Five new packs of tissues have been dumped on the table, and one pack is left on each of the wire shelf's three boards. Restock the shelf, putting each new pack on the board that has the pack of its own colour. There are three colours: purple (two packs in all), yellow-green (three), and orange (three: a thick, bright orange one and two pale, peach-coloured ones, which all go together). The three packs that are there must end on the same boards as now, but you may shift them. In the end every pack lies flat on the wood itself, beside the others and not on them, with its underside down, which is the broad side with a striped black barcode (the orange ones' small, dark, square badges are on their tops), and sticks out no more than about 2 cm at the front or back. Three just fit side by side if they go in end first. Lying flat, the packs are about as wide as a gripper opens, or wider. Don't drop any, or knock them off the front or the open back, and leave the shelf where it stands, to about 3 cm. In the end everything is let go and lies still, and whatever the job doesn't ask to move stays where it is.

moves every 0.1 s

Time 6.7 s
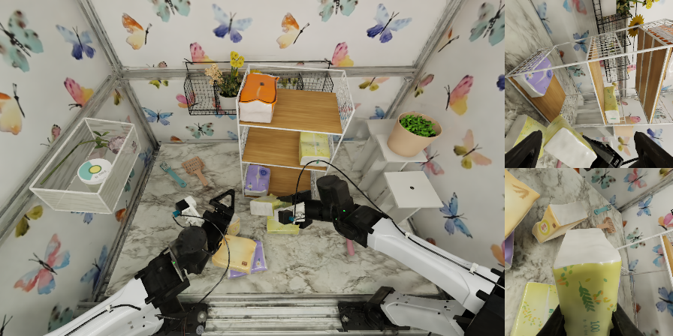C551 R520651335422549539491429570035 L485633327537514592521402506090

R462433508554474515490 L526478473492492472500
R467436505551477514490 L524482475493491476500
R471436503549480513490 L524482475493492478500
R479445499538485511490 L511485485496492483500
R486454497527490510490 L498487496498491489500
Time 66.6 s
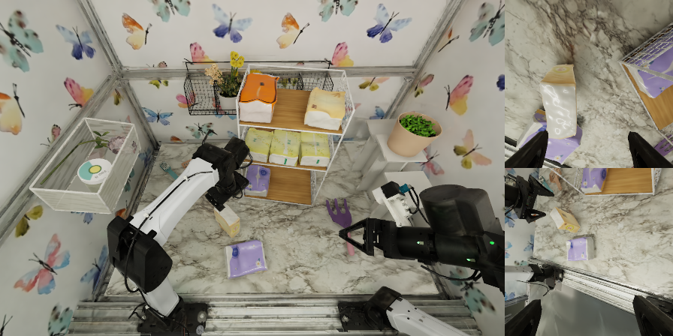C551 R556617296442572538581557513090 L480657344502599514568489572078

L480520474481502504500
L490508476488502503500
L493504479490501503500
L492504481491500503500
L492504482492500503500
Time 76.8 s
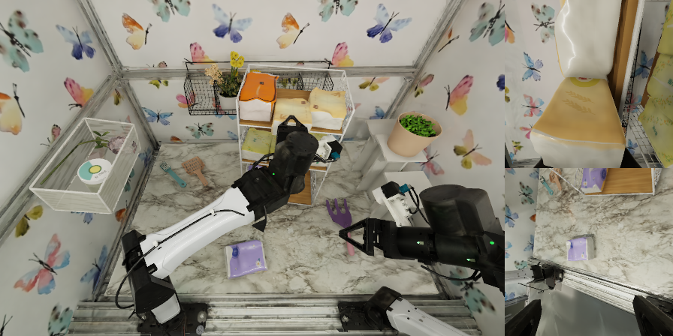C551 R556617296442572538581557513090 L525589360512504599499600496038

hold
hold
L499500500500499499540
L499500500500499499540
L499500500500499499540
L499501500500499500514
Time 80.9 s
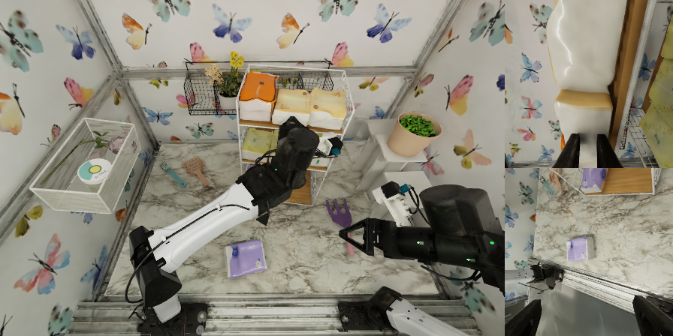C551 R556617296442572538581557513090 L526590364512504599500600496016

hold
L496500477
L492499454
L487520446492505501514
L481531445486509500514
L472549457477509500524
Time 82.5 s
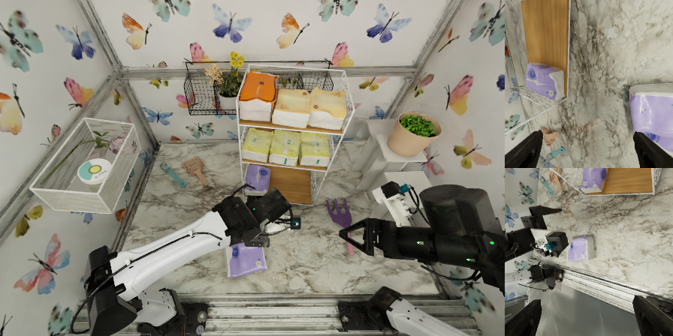C551 R556617296442572538581557513090 L505656323515589544499545410089

L460568445458479507500
L463563448461479508500
L465558450464479509500
L475537463475485507500
L484519474485491504500
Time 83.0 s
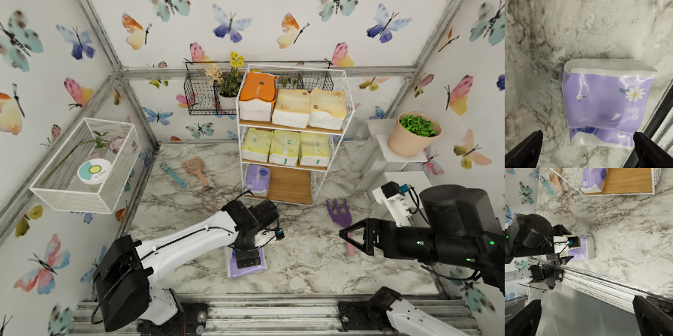C551 R556617296442572538581557513090 L495677309501600507520507402089

L491507484492496502500
L491504488495499502500
L491504490496500503500
L490504491497500503500
L491503492497500503500
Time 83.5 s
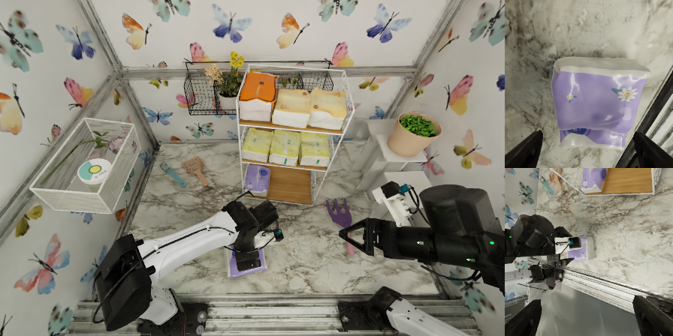C551 R556617296442572538581557513090 L494678307501600503522503403089

L493501494498500502500
L496499497
L498498498
L499498499
L500498500
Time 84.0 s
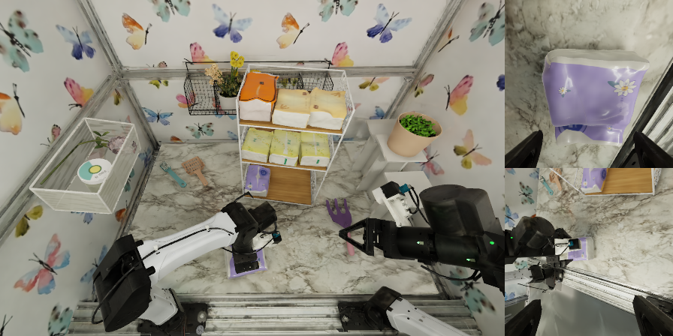C551 R556617296442572538581557513090 L493678306500600501522501402089

hold
hold
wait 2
L500506499500501500500
L500511499500502500500
L500516498499503500500
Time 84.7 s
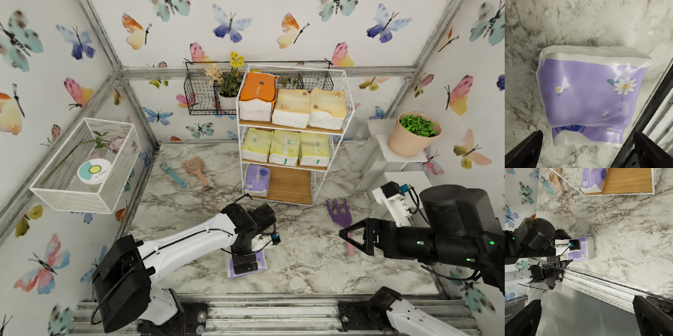C551 R556617296442572538581557513090 L491680305498600501522501402089

L503516500500504499500
L505512501500503498500
L506507502501503498500
L506504503
L505503502
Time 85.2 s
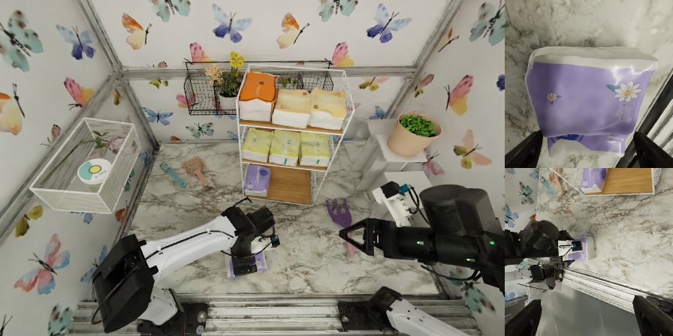C551 R556617296442572538581557513090 L492683305500600501521501402089

L503503502
L503503501
L502503501
L502503500
L501503500
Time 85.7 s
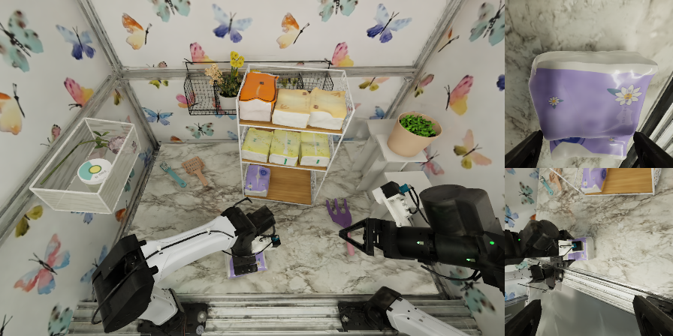C551 R556617296442572538581557513090 L492683305501600502519501402089

L500502499
L499502500
hold
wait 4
L500507499
L500514499
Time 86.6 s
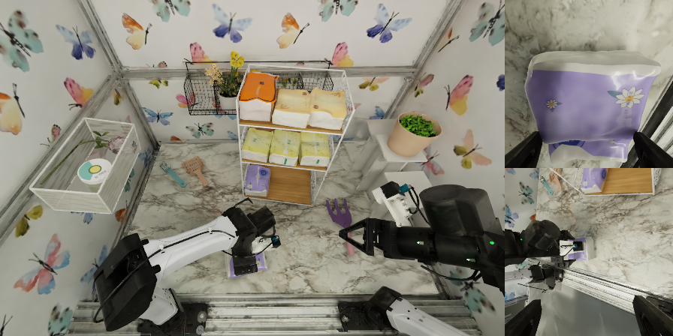C551 R556617296442572538581557513090 L492685305500600501519501402089

L500520499
L501523501
L500520500
L500514501
L500509501
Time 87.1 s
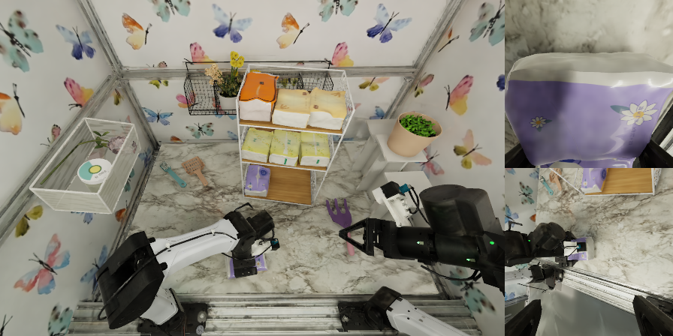C551 R556617296442572538581557513090 L492689305501600501519501402090

L499507501
L499506500
L499505500
L499504500
L499503501
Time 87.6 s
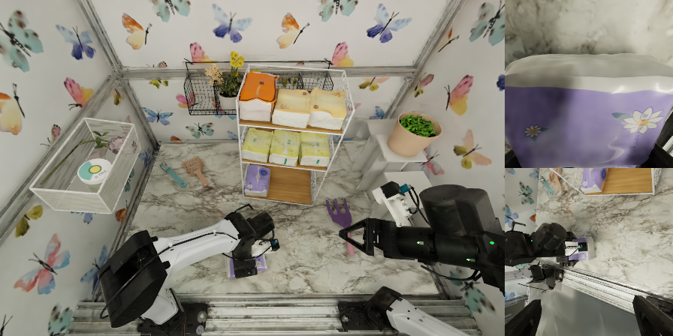C551 R556617296442572538581557513090 L492691305500600500519500402090

hold
hold
hold
hold
hold
hold
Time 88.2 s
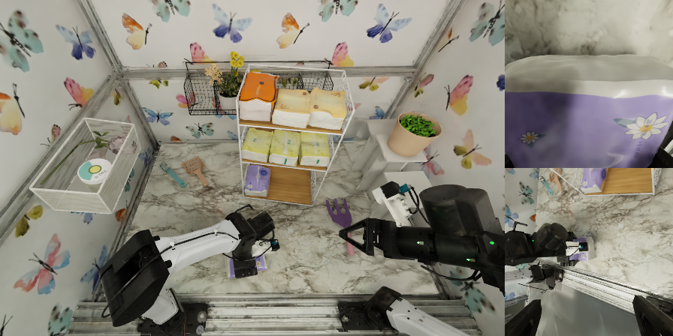C551 R556617296442572538581557513090 L492691305500600500519500402090

L500499501500500500470
L500499500500500500470
L500499500500500500477
L501499500500500500477
L500499500500500500477
R499502501501504499500 L500484500
R498504502501508497500 L500468500
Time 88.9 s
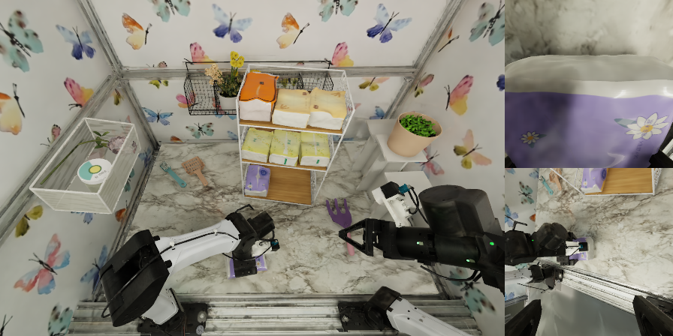C551 R556618295443573538581557514090 L492691305499600500519500402085

R498507504502512496500 L507459504500490497490
R501508508503518495500 L515455509501481493490
R503510514506525496500 L523460513500468489490
R504510518509529497500 L528464515498459486490
R503514524514534502500 L533467517495452484490
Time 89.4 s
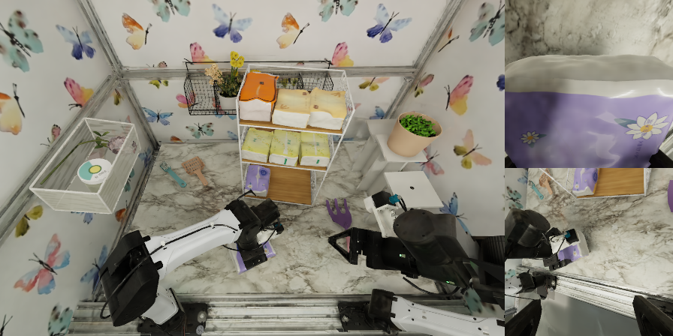C551 R552623294452574547586550508090 L499679309507600502545498411085

R502516528518537506500 L536470519493449483490
R494523529523538514500 L538472519490448483490
R487525530527539521500 L539472519489447482490
R479528526528535527500 L541470521488448481490
R473527521527531532500 L542469522487448480490
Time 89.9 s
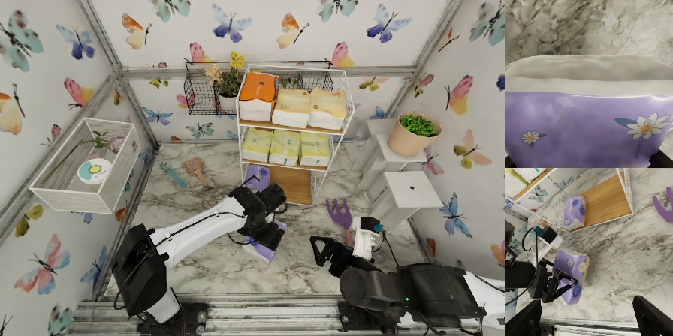C551 R545641300466556576581558493090 L510671315522597500587480455085

R471523515524525534500 L540470522487452480490
R469521509522520533500 L538471521487456481490
R473515505518515531500 L528476515491470485490
R476511502515512528500 L520480511495482489490
R481507500512510524500 L513484507498490492490
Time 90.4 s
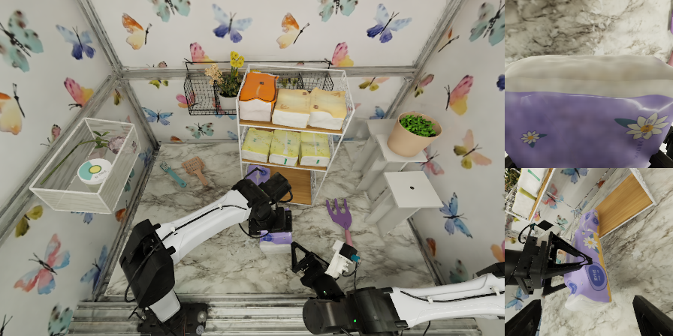C551 R533655301468529590562578496090 L519667320534594500594466496085

R484505499510508521500 L510485506500495493490
R486508498509507518500 L509485506501497494490
R488511497508506515500 L509485507502498494490
R488513496508506514500 L508487506502499495490
R488513496507506513500 L505491504502500496490
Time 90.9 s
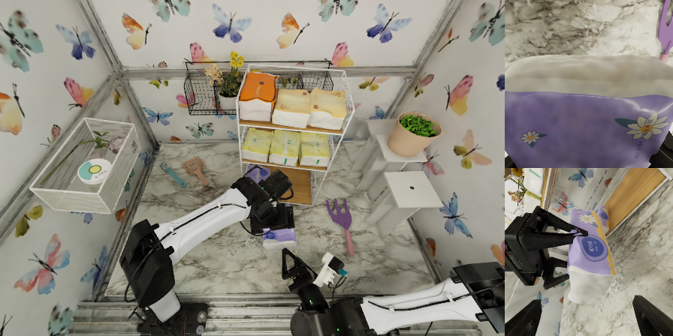C551 R526663299468516593547588501090 L521665321538593502593462500085

R494506498506505510500 L502496502
R499499500504504507500 L501497500
R503494502503504504500 L500498500
R505496502503503501500
R506498502503503498500
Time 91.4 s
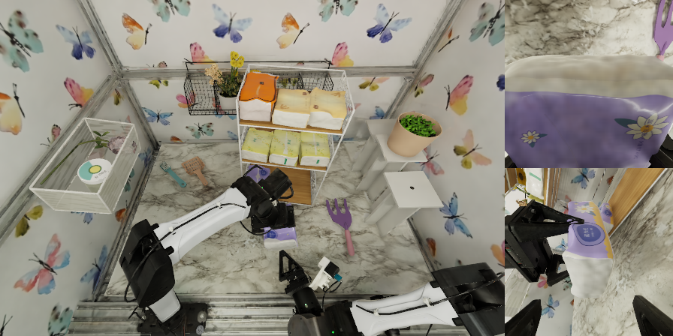C551 R524663298469511594538592502090 L521664321539592502592461500085

R506499502503503497500
R505501501503502496500
R504502501502501496500
R503503500501500497500
R501502500
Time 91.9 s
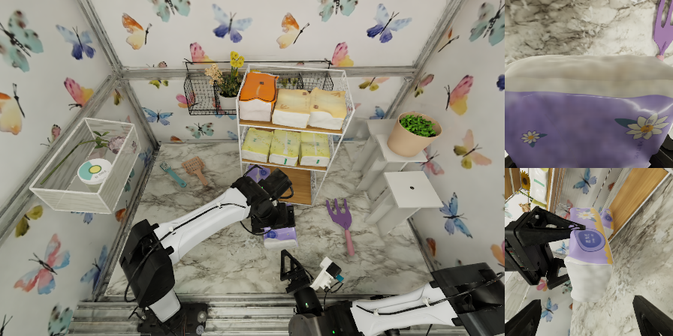C551 R525663299471509595540591503090 L521664321539592502592461500084

hold
hold
hold
hold
hold
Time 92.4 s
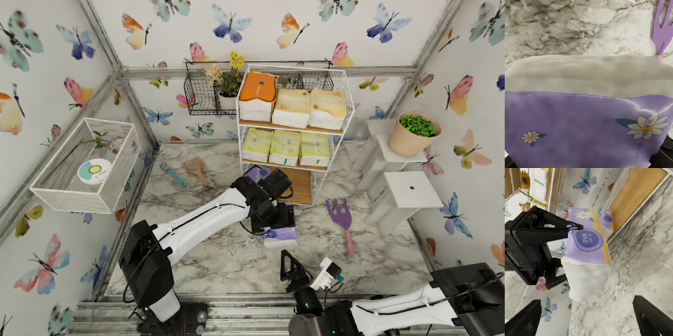C551 R526663299471509595541591504090 L521664321539592502592461500084

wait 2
R495500513499500501500
R492499526498500501500
R487498537497500502500
R482495539496499503500
R481494527497496504500
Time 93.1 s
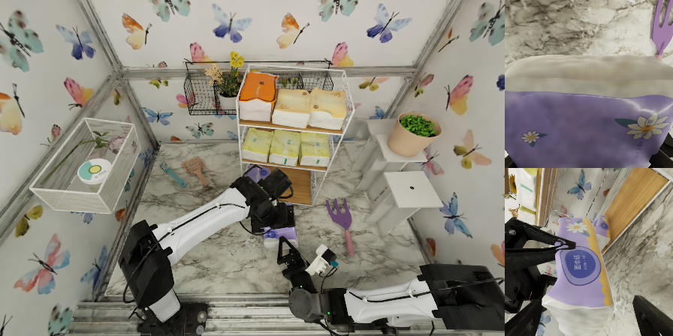C551 R525665310476512596543590499090 L521664321539592502592461500084

R482493517498495504500
R483491507499495505460
R486491503500496504460
R489491503500497504460
R493496503500498502474
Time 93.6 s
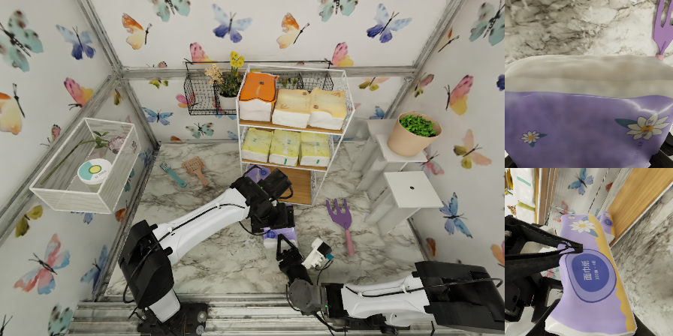C551 R523664312473513595541591500047 L521664321539592502592461500084

R493496503500498502480
R494496502500498502480
R494496502499498502480
R495496501 L501499499500500500514
R496496500 L501499499500500500506
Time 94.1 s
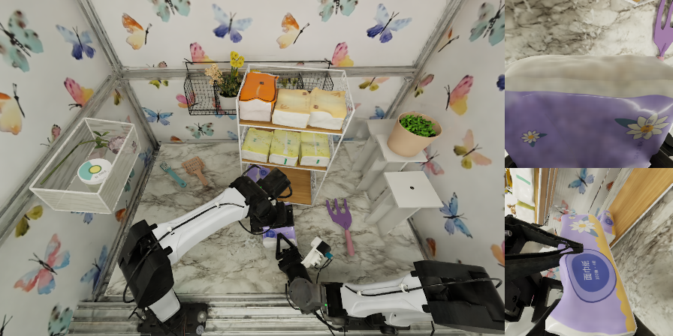C551 R522664313472513595541591500047 L520664322539592503592461500087

R496496500 L501499499500500500505
R497496500 L502499499
R498496500 L502499499
R498496500 L502499499
R499496499 L495483498
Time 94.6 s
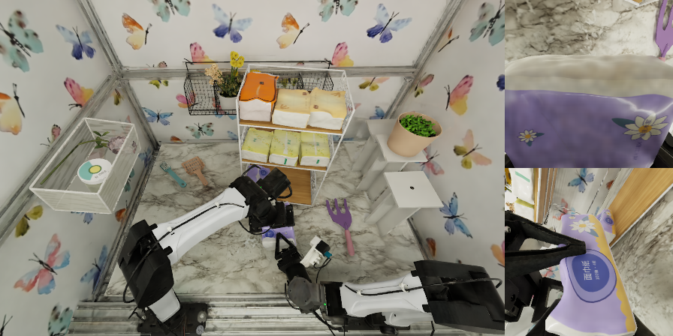C551 R521664313472513595542591500047 L520664322538593503593462500090

R499497499 L488467498
R500498499 L482452497
R502503500 L478443496
R506511500500501496490 L485445501504501493500
R509519500499502491490 L491447508509501488500
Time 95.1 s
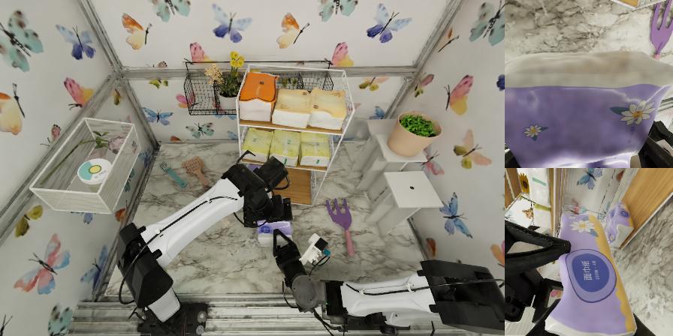C551 R518656313468508594528596502047 L516653322536593502593464501091

R511532507498504492490 L496457508510501487500
R511540515497507497490 L498465508509500489500
R509541523497508505490 L502476507507501492500
R503520528498509521490 L500495506
R500506530500509532490 L499507506
